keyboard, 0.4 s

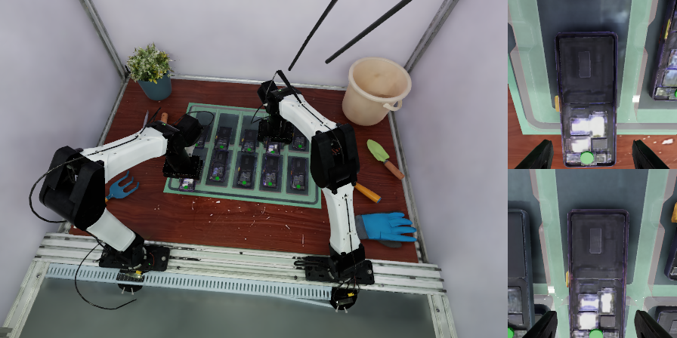R 85 811 557, 1 100 9, 99 0 -10, 63. L -203 805 414, 2 100 5, 100 -1 -10, 63. Camera 872, 2 88 48, 100 -2 0

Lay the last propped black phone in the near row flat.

R> x1 L> f1 s1 x1
